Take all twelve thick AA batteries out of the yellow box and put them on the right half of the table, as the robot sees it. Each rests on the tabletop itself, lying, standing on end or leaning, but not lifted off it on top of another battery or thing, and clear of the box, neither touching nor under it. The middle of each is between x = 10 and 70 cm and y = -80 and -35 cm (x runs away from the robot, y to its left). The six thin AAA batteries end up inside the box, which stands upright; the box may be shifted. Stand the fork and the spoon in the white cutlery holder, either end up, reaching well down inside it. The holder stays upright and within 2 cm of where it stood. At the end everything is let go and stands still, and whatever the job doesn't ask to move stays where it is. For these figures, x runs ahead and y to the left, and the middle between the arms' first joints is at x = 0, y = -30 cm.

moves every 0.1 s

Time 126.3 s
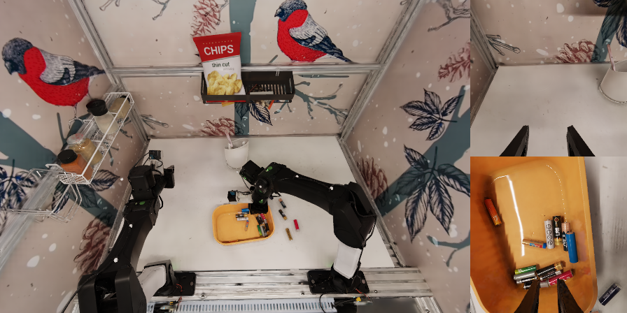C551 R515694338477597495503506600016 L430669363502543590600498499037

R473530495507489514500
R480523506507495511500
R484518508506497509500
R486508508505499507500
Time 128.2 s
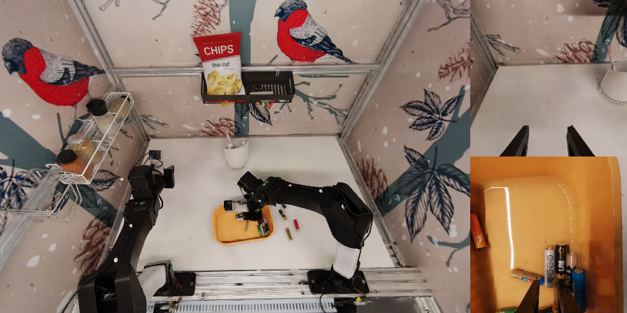C551 R507707337465594499492498600016 L430669363502543590600498499037

R494527497
R496521499
R497516501
R501514499
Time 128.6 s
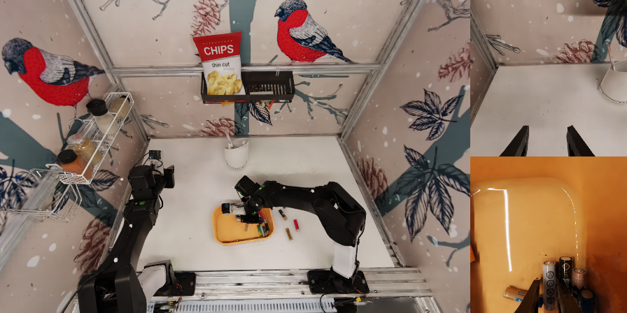C551 R504711337464593499492498600016 L430669363502543590600498499037

R503512499499502498500
R504507500500503498500
R504505500
R504505500
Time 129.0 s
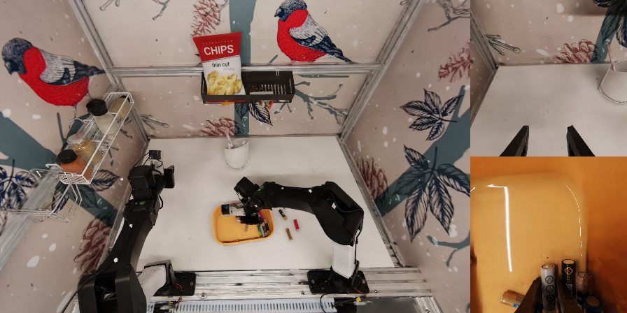C551 R504714337465594499493499600016 L430669363502543590600498499037

R504504500
R504503501
R503502501
R503502500
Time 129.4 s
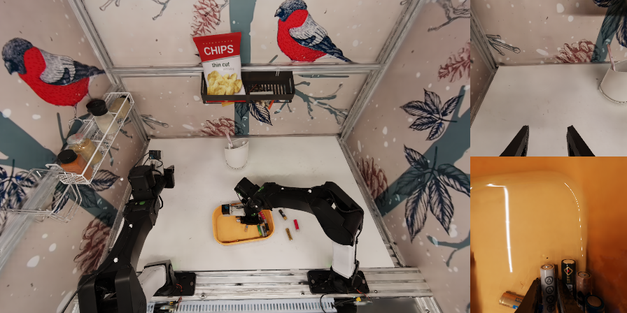C551 R504714336465594499494499600016 L430669363502543590600498499037

R503502500
R503502500
R503502500
R503502500
R503502500
R503502500
R502502500
R503502500
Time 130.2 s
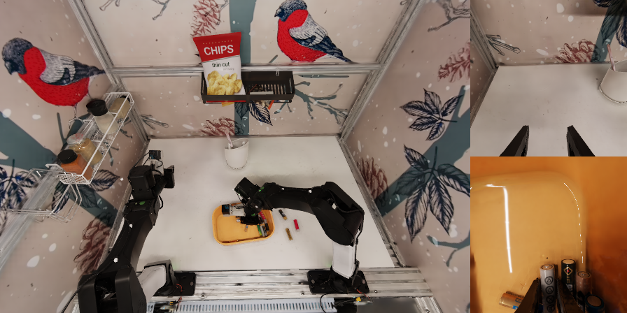C551 R504714336465593499494498600016 L430669363502543590600498499037

R502502500500500499492
R502502500500500499492
R503502500499500499495
R502501500
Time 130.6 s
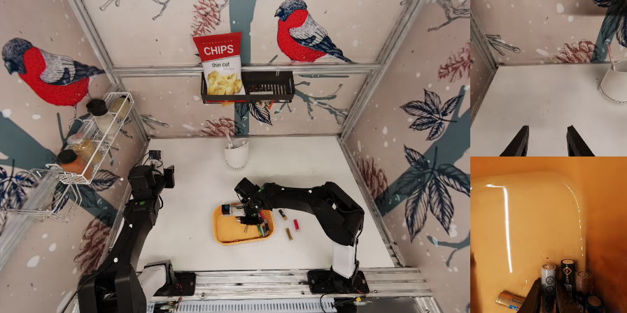C551 R504714336465594500494498600013 L430669363502543590600498499037

R505492500
R508483500500500499504
R506459500
R504437499
R497426500500499503500
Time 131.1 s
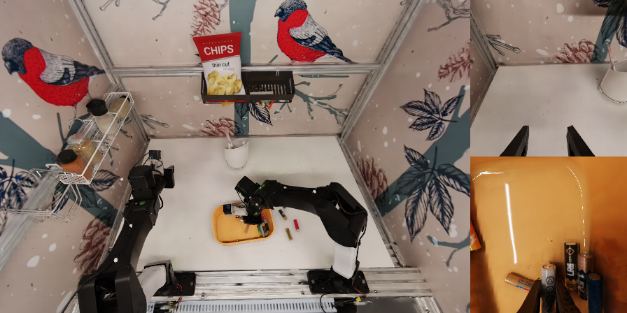C551 R508708336471596499495499600013 L430669363502543590600498499037

R491424502501498506500
R494446498500498505500
R498468495498498504500
R498480494498498504500
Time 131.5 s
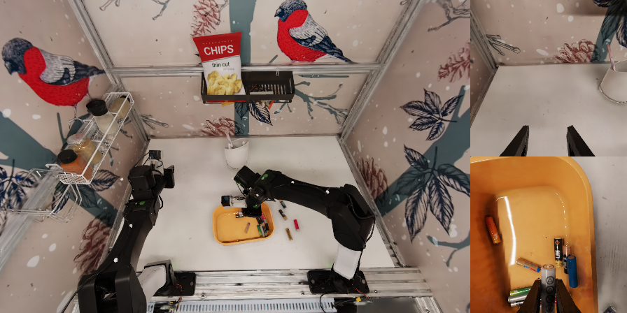C551 R507697337471596500496498600013 L430669363502543590600498499037

R496481497499498505500
R492480499500498506500
R492480500500498507500
R491480500501498507500
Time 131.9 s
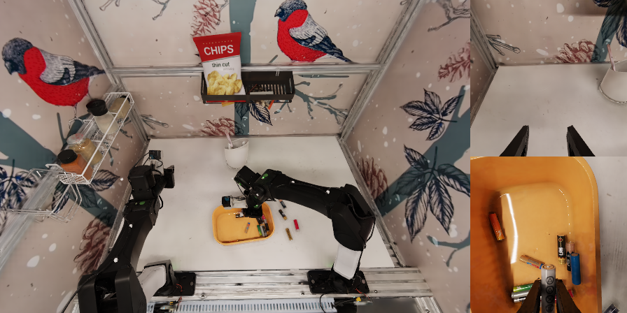C551 R508696336472596499495500600013 L430669363502543590600498499037

R491482500501498507500
R494488500500499505500
R496496500
hold
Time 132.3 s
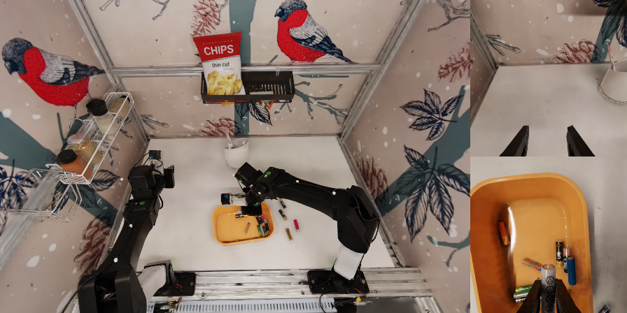C551 R505691336465594499493498600013 L430669363502543590600498499037

R500503500
R501503501
R501503501
R501503501
R501503501
R501503501
R500503501
R500502500
R500502500
R505502507500503499500
R510502513500506498500
R524502531500514498500
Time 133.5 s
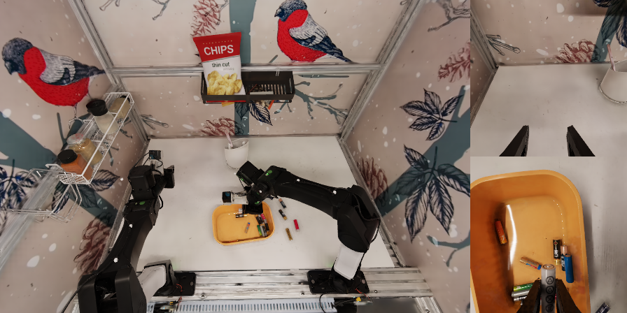C551 R507691338465594500497499600013 L430669363502543590600498499037

R535502546500521497500
R544502558500527498500
R547501563500530498500
R547506562500530498500
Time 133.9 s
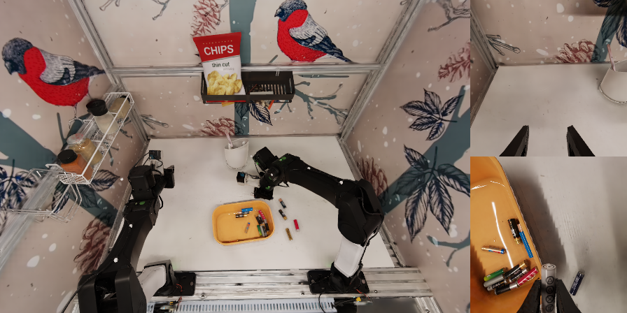C551 R522691357467594509524499597013 L430669363502543590600498499037

R546509562500530499500
R539525552500526499500
R531538544501522500500
R517550529501514500500
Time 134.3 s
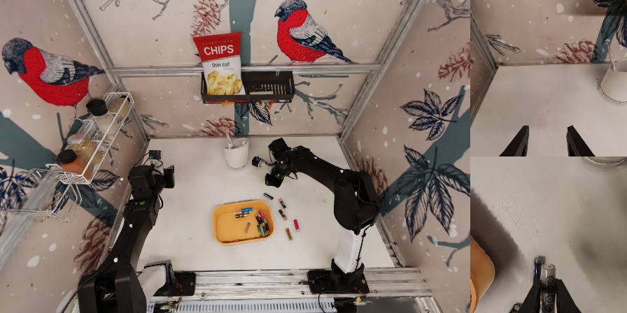C551 R536698373471594517549500587013 L430669363502543590600498499037

R508559517501509500500
R501551508501505500500
R498538506503503500500
R497521508504502501500
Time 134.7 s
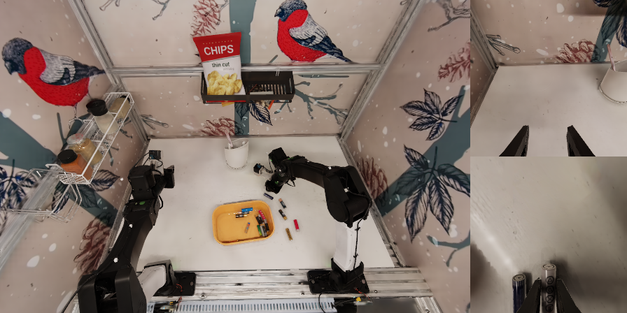C551 R538713374472595516553501585013 L430669363502543590600498499037

R497514507504502501500
R499511505503502500514
R500511500501501499513
R501510498500501499509
